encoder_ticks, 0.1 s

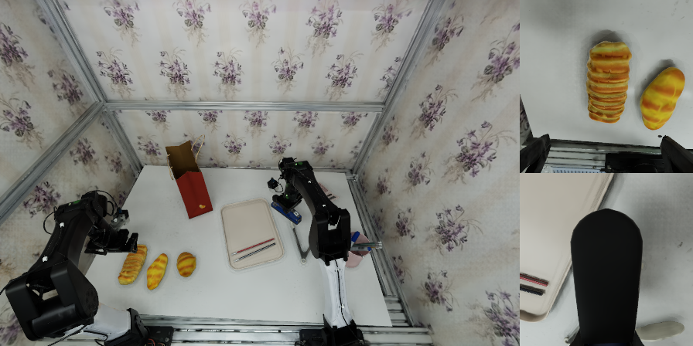R joints 13 132 123 -80 -1 -30, 434 -184 99, 3 4 -100, 70 -72 -1, 24. L joints 24 88 72 -75 0 22, 233 407 129, -2 0 -100, 4 -100 0, 94. Camera -87 -67 873, 68 0 -73, 1 -100 1
2197,3547,3445,1141,2033,1712,24,2318,3049,2866,1196,2051,2303,94

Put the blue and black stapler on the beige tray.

2244,3502,3439,1146,2051,1882,13,2318,3049,2866,1196,2051,2303,95
